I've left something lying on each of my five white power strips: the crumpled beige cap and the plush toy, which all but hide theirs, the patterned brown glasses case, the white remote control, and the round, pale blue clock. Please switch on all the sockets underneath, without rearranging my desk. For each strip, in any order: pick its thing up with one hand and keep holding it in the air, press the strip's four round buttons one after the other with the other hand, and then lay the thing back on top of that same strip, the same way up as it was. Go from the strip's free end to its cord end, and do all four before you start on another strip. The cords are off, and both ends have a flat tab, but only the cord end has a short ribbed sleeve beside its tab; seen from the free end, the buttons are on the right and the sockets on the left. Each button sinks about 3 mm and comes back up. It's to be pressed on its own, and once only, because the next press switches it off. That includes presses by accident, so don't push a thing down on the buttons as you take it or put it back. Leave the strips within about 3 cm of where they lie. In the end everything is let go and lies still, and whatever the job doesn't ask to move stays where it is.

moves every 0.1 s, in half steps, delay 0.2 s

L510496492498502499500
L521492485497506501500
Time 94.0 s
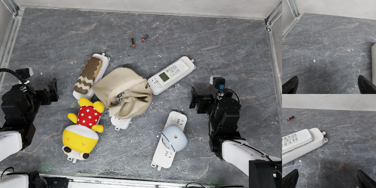C570 R559695326494544590600502506096 L407692332498545589600496504096

L537480469491510499500
L553470459487514499500
L561470448476516497500
L561474446467516497500
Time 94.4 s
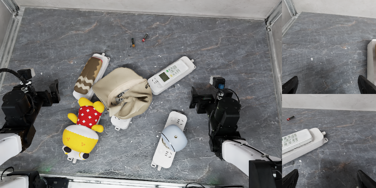C570 R559695326494544590600502506096 L410690329501547588600496501096

L563474442457516498500
L563476435452516499500
L566480425444518504500
L567482416438518507500
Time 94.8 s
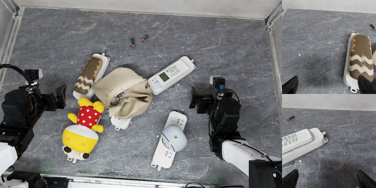C570 R559695326494544590600502506096 L423682322513558581599494489096

L569482409432520513500
L570482402429520518500
L566492398424520525500
L561496394423520531500
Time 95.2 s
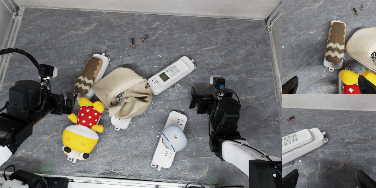C570 R559695326494544590600502506096 L435675314520574564597493477096

L549512403431516533500
L540526414439512536500
L514544438457504528500
L496548465474498520500
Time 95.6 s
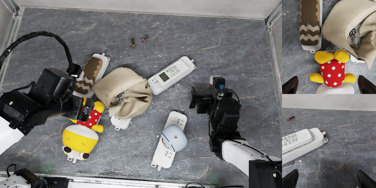C570 R559695326494544590600502506096 L450673304518592534593495465096

L484530481488496512500
L482518487493496508500
L487510490494496506500
L489508491494496506500
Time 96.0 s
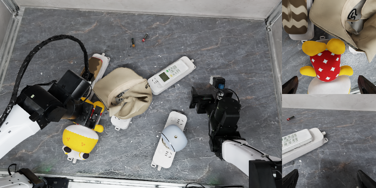C570 R559695326494544590600502506096 L453678299511597521593498462096

L489508491494496506500
L488508493494498506500
L489508491494498506500
L491506492495498504500
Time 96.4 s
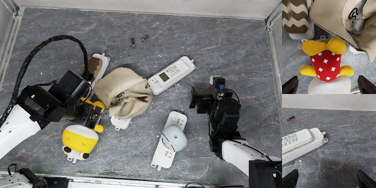C570 R559695326494544590600502506096 L452679299510597521593498463096

L491504495
L495502497
hold
hold
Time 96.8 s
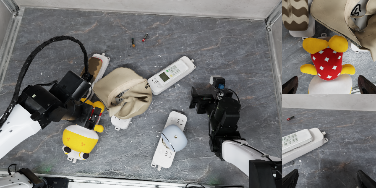C570 R559695326494544590600502506096 L451679298508598519593499464096

hold
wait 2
L502518504
L504532509
L507552516
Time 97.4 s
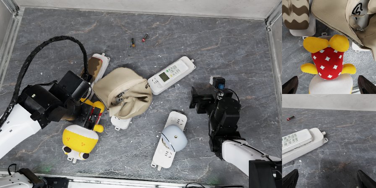C570 R559695326494544590600502506096 L451680298508598519593500464096

L513558524
L517552526507504497500
L520542529509504493500
L520530529509504493500
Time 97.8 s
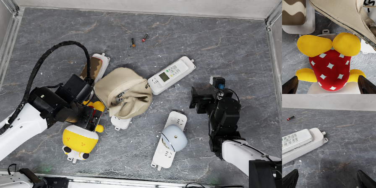C570 R559695326494544590600502506096 L450689297505599515594501465096

L517524526509504493500
L514520523509504493500
L513516517508504495500
L512508514506504494500
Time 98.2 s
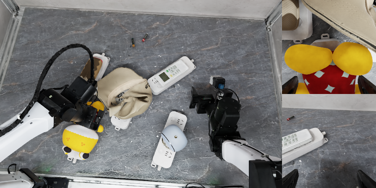C570 R559695326494544590600502506096 L451695300505599516594501465096

L513502513505504496500
L512500512505504496500
L511498509505504496500
L509498508504504498500
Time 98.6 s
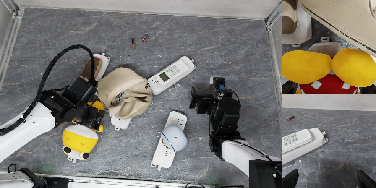C570 R559695326494544590600502506096 L451697301506598517594500465096

L508498507504504498500
L509498505
L507498504
L503498502
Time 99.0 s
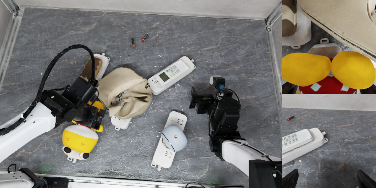C570 R559695326494544590600502506096 L452697301507598518594500465096

hold
hold
hold
L503500499500500500492
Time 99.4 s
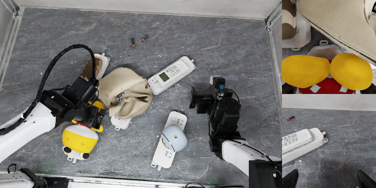C570 R559695326494544590600502506096 L452697302507598519593500464096

L501500498500500500492
L500500500500500500484
L500500500500500500484
L500500500500500500484
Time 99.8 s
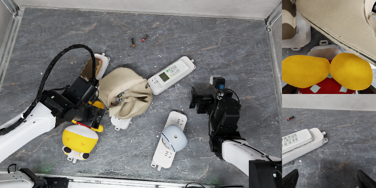C570 R559695326494544590600502506096 L452697302507598519593500464086

L500500500500500500484
L500500500500500500484
L500500500500500500484
L500500500500500500492
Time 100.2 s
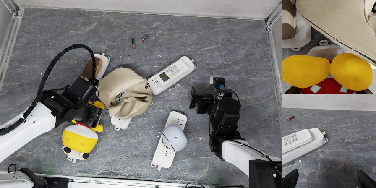C570 R559695326494544590600502506096 L452697302507598519593500464071

L500500500500500500492
L500500500500500500492
hold
hold
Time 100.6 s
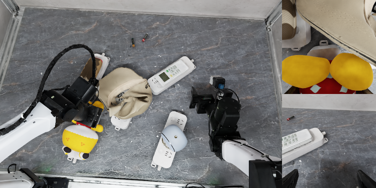C570 R559695326494544590600502506096 L452697302507598519593500464071

hold
R483492497500496500500 L500478500
R465482495500490500500 L500458500
R430466488495482501500 L482432473498504499490
R403448486493474503500 L464412448501508498490
R377438484489470503491 L423416465501502498490
R369448477480470502491 L390432497500494500490
R364466470469472500480 L369464540495484504490
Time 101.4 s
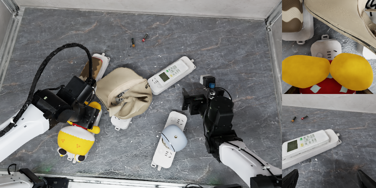C570 R547689324483545588598502518094 L450689299508598519593500462071

R367478464463476499485 L374478562493482503490
R370482464461480495476 L391480579498486499490
R371488462460484492483 L400482589501488498490
R375500464456488488474 L406486595502490497490
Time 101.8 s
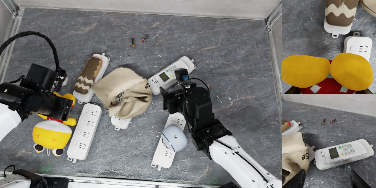C570 R521679322465552578593506537069 L428684305503598519597501476071

R380510463456490483483 L409488604505490496490
R390512466460494481476 L423490605507492497490
R397512466463498480484 L434492605508494498490
R407516468466502479477 L456490588508498498490
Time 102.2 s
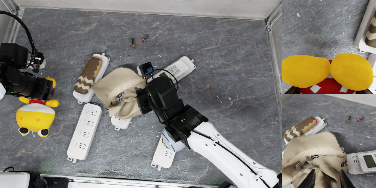C570 R496674318458564564587510548037 L410685320501599517599501487071

R414518469468504479485 L472490574508498495490
R423522472471506478482 L488486544507500497490
R429524474472506476489 L496484526507502497490
R436526475475508476500 L500482512507502497490
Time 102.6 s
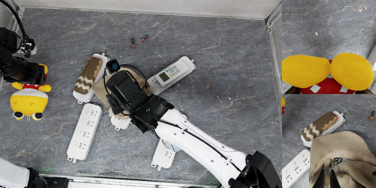C570 R474672314460576551586511550001 L402687333500598518600501491071

R440528476478508475500 L501482510505500496490
R447536475480508474500 L501482510505500496490
R454540475482508475500 L501482510507500497490
R460550478482510475500 L500486507
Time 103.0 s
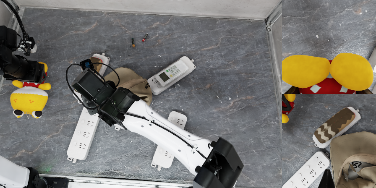C570 R460673312465582545586510549000 L402686334501598518599501490071

R463556480485510475500 L499490502
R471574482487510476500 L499492502
R483592482488508477500 L499492502
R502588485491508480500 L499492502
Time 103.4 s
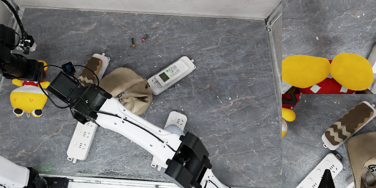C570 R448678310471587540588508547000 L402685335502598519600500490071

R511574493495506485500 L500494500
R514544497499506490500 L500494500
R511526502501504494500 L501496498
R505512503 L501496498
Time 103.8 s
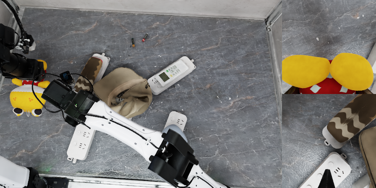C570 R447690308478591536589503546000 L402685335502598520600500490071

R506510501 L501496498
R509512501
R509512501501502494500
R507512500
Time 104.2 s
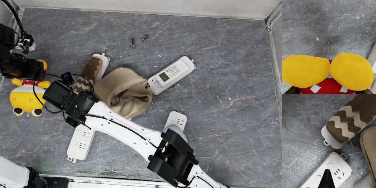C570 R446690308478590536589504545000 L402685335502598520600500490071

R505508499
R504508498
R504508498
R502508497
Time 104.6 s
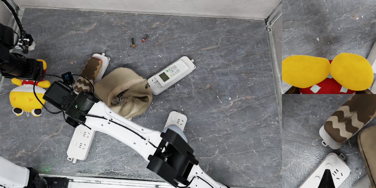C570 R447691309479590538590502544000 L402684335502598521600500490071

R504508498
R504508498
R504506498
R504506498
R501504498
hold
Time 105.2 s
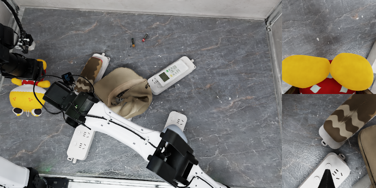C570 R447691308480591537590501544000 L402684335502598521600500490071

hold
hold
R497494501
R497494501
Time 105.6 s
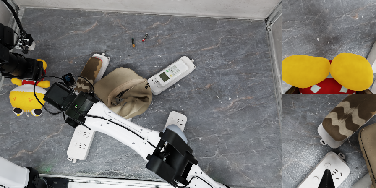C570 R448692308481591537590501544000 L402684335502598521600500490071

R497494501
R497494501
R495506497500500500500
R491518492497498498500
R493532491496498495500
R497542493495500492500
R502540497494500494500
R503532499496500495500
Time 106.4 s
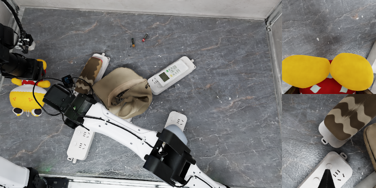C570 R447695307482592536589500545000 L402684335502598521600500490071

R502524501
R502524501498500496500
R503528499
R503532499
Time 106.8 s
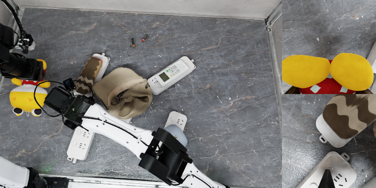C570 R447700307485593534589498545000 L402684335502598521600500490071

R503524499
R500516500
R501514498
R501512498
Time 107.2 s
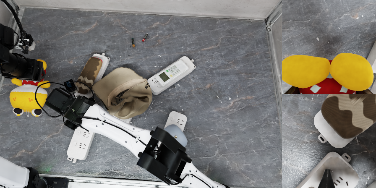C570 R448702306486593533589497545000 L402684335502598521600500490071

R503514499
R503514499
R504512498
R505512496
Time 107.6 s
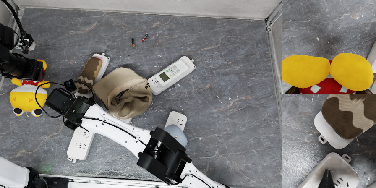C570 R447702307486593534589497545000 L402684335502598520600500490071

R505512496
R505512496
R505512496
R505512496
R505512496
R503472499500500504500
R500432504503502511500
R498414496503500514500
R493396489507498516500
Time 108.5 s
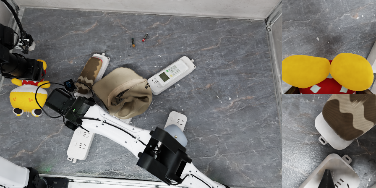C570 R447702307485593535589497545000 L402684335502598520600500490071

R485400463505492515500
R480410441504488512500
R476430439502486508500
R479446450500488507500
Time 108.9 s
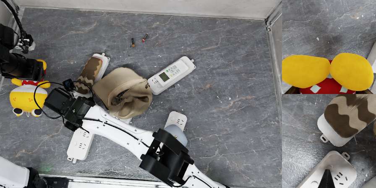C570 R447699305484592535589498546000 L402684335502598520600500490071

R488448477502494508500
R496448495502498508500
R501444505503502511500
R499442506503502511500
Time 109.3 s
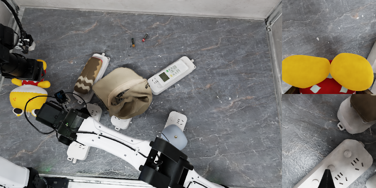C570 R444698296483593533585497552000 L402684335502598520600500490071

R498440508504502512500
R495438509504502512500
R495440509504502512500
R495448509503500511500
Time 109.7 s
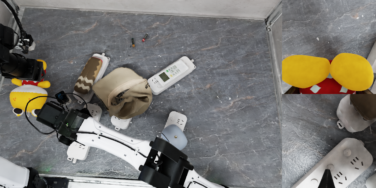C570 R444698295483593533585497552000 L402684335502598520600500490071

R496466507502500508500
R498488503
R498506499
R497512498
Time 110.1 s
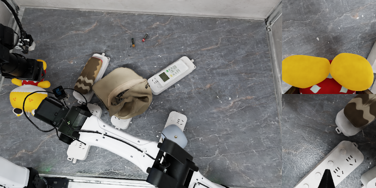C570 R444690297478591534586501552000 L402684335502598520600500490071

R498512499
R498510499
R498512499
R498512499
R498510499
R498510499
R498510499
R498510499
R499526497499500495500
R501540498498500492500
R504552498497500489500
R505558499496500488500
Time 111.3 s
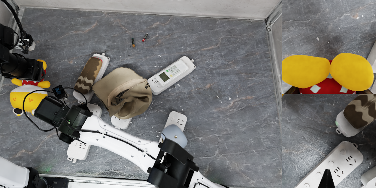C570 R443690297478591534586501552000 L402684335502598520600500490071

R505552499497500489500
R507546500496500491500
R505538499498500492500
R505534499498500492500
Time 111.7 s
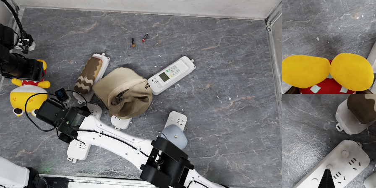C570 R444697297482593532586498552000 L402684335502598520600500490071

R505534499499500495500
R507534500
R505526499
R507522497
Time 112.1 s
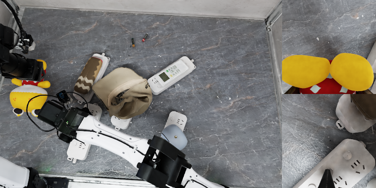C570 R444701296485594531586497552000 L402684335502598520600500490071

R505516499
R508518498
R508518498
R509518496
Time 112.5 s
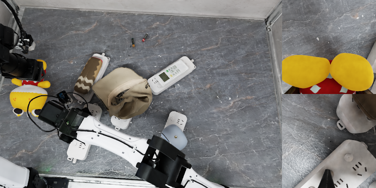C570 R444702297484594531586497552000 L402684335502598520600500490071

R509514496
R509514496
R509512496
R509512496499500495500
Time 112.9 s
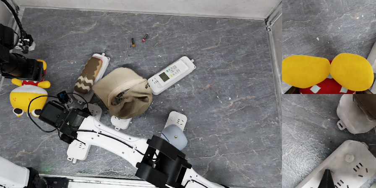C570 R444702297483593532586498552000 L402684335502598520600500490071

R509512496499500495500
R510512499499500495500
R508512498499500495500
R508512498499500495500
R509512496499500495500
R509512496499500495500
R508512498499500495500
R509512496497500493500
R509512496497500493500
R504472500502500501500
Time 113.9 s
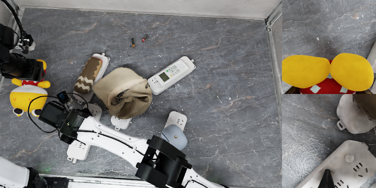C570 R444702297484593532586497552000 L402684335502598520600500490071

R501432503504500509500
R496414495504498512500
R494396487508498514500
R485400463506492513500
R473408444505488515500
R469422444505486515500
R474438454504488512500
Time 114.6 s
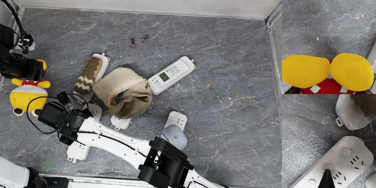C570 R445700294484594531585497553000 L402684335502598520600500490071

R482442480506494513500
R486438496505498515500
R488434509507500516500
R485428510506500518500
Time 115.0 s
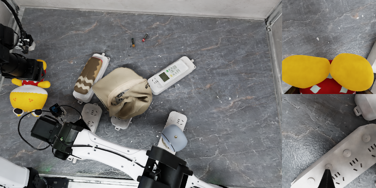C570 R443700285484594529581496558000 L402684335502598520600500490071

R485428510506500518500
R483428509506500518500
R485432510506500518500
R486446508505500515500
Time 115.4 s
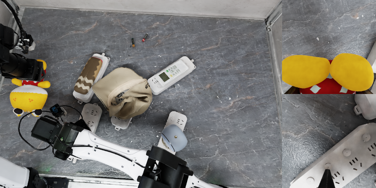C570 R443699285483594530581496559000 L402684335502598520600500490071

R489468507504502509500
R491490507
R495508504
R499514502
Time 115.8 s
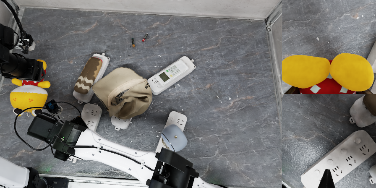C570 R441690286477592532581500559000 L402684335502598520600500490071

R500516500
R500516500
R500516500
R500514500
R500514500
R500514500
R500514500
R500512500
R500508500
hold
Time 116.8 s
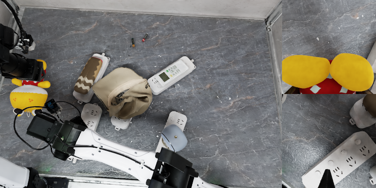C570 R441690286477592532581500558000 L402684335502598520600500490071

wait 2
R500514500499500497500
R502528501499500495500
R503542499496500491500
R505548499496500491500
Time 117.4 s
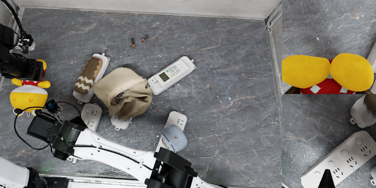C570 R441691286477592532581500558000 L402684335502598520600500490071

R505544499496500491500
R505534499498500492500
R505530499497500493500
R507528500497500493500
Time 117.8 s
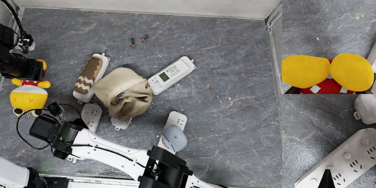C570 R441698286482593530581497558000 L402684335502598520600500490071

R507526497
R507526497
R508520498
R509518496
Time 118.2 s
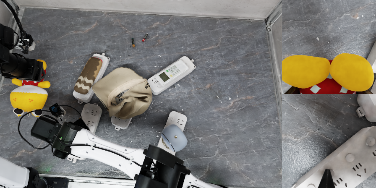C570 R441702286483594530581496558000 L402684335502598520600500490071

R509514496
R512514496497500493500
R513516494497498493500
R513514494497498493500
